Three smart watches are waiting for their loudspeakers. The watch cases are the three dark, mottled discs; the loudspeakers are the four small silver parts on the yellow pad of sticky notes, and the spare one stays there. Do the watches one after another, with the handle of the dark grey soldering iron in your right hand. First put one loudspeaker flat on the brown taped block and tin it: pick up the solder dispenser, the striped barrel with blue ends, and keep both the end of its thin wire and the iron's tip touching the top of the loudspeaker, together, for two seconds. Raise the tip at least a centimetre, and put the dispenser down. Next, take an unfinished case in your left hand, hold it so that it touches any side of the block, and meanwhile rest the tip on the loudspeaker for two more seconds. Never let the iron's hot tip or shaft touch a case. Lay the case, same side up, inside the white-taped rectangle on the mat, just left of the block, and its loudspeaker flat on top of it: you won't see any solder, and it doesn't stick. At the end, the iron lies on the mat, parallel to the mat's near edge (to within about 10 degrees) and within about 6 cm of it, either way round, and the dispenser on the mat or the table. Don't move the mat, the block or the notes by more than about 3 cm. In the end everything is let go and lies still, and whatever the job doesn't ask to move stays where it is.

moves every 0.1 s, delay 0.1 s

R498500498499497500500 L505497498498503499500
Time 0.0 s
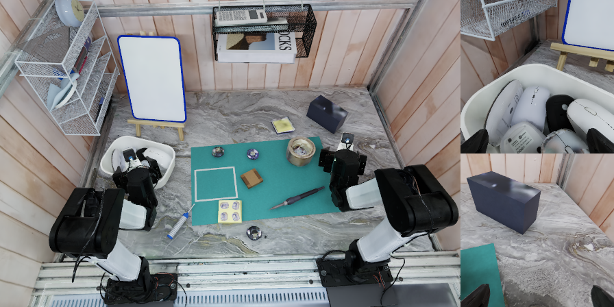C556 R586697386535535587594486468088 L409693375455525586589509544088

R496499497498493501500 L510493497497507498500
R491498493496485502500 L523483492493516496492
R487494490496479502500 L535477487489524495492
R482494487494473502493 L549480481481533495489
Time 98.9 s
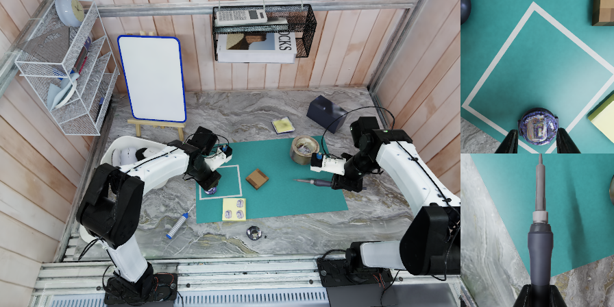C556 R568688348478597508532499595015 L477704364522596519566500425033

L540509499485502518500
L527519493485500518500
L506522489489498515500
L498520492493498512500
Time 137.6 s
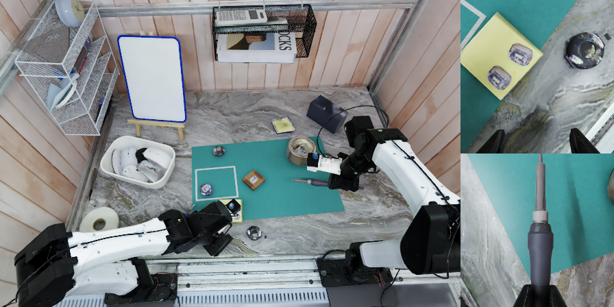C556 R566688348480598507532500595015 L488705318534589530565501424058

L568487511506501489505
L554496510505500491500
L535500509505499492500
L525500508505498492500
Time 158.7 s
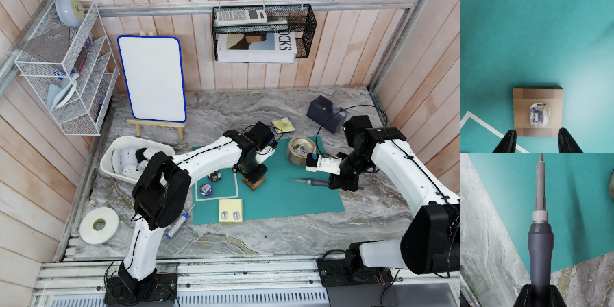C556 R566688348481598506532500595015 L510704367520596519568500427037

hold
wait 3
L500506500500501500500
L500511500500503499500
L500515500500503500500
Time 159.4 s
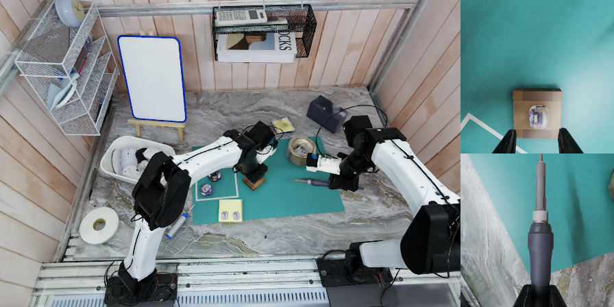C556 R566688348481598506532500595015 L511704368521596520568500426037

L498521498499504501500
L497522497498503501500
L496521497498503501500
L496517497498502501500
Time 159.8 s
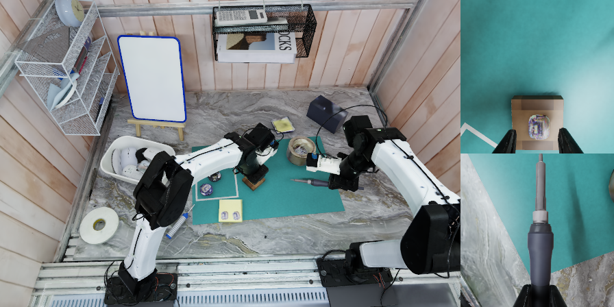C556 R566688348481598506532500595015 L512707369522595521567501425037

L496514497
L496512497
L494512496497501502500
L494511495497501502500
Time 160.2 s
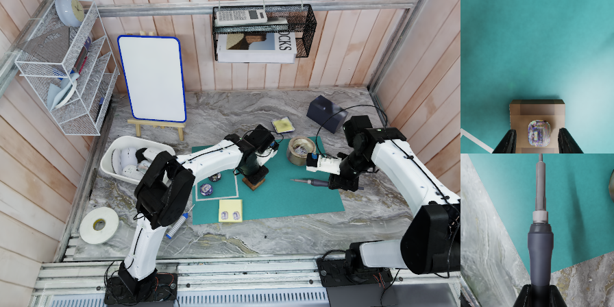C556 R566688348481598506532500595015 L512708369523595521566501425037

L494511495497501502500
L494510495497501502500
L494510495497501502500
L494509496498501501500
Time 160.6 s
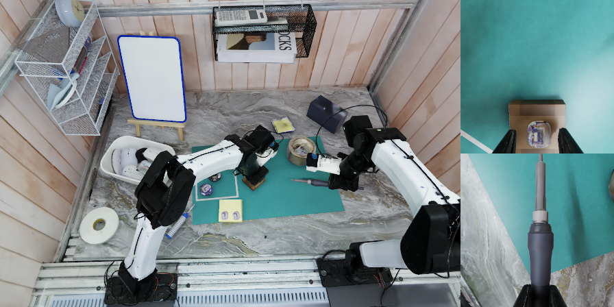C556 R566688348481598506532500595015 L512709369522595521566501425037

L496507496
L499503498
L502499500
L501499500
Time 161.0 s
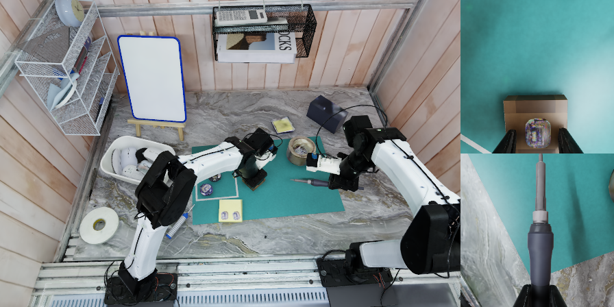C556 R566688348481598506532500595015 L511711367521596519565501424036

L502499500
hold
hold
hold
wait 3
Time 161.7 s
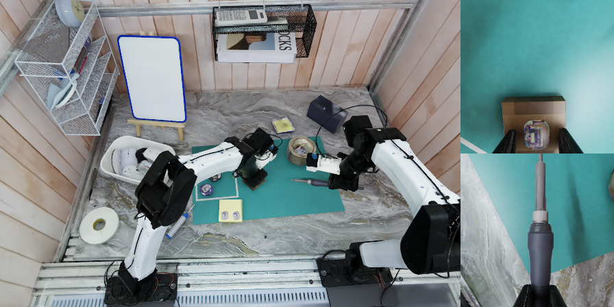C556 R566688348481598506532500595015 L512711367522596519565500424036

L499499500500500500474
L499499500500500500474
L499499499499500501486
L499499499499500501492
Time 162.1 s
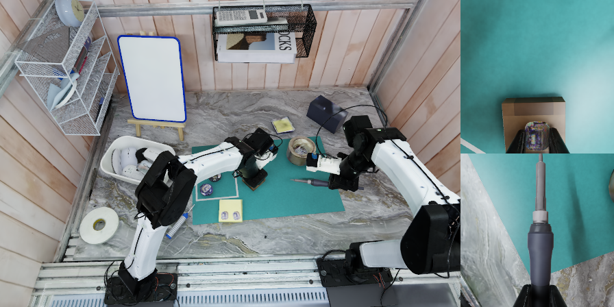C556 R566688348481598506532500595015 L512711367522596519565500424019

L499499499499500501492
L499499499499500501492
hold
hold
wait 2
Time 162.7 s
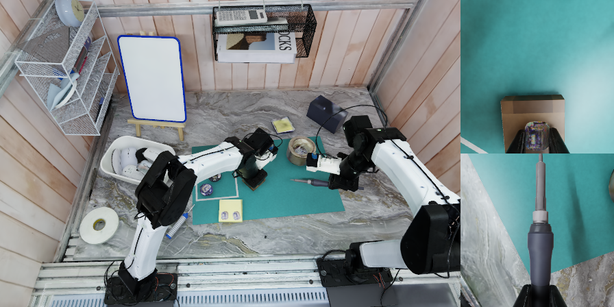C556 R566688348481598506532500595015 L511711367522596518565500424019

L501499502
L501499503
L501500503
L501500502
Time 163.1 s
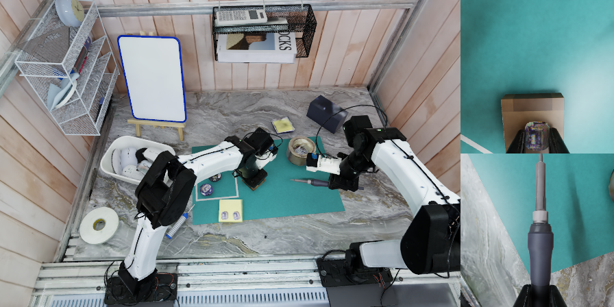C556 R566688348481598506532500595015 L511711367521596518565500424019

L501501502
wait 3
L500499502
L501493501
L501486500
L498474501
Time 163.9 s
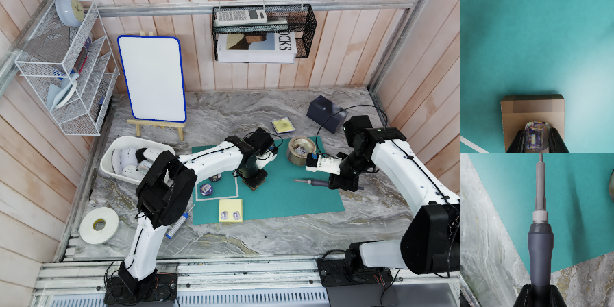C556 R566688348481598506532500595015 L512711367522596518565500424019

L492464500501500500490
L475466502502500500490
L459470505504500499490
L439476510506500498490
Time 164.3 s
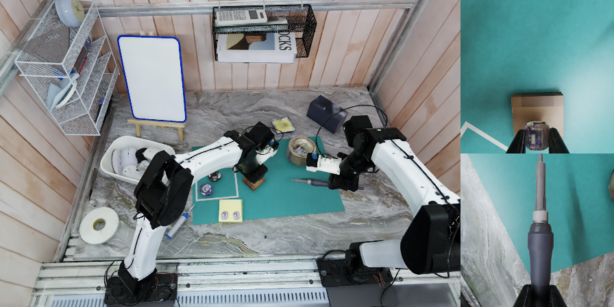C556 R566688348481598506532500595015 L510705369522596519565500424019

L428484513507501497490
L434489514508502496490
L445491514508504495490
L465498509506505496490
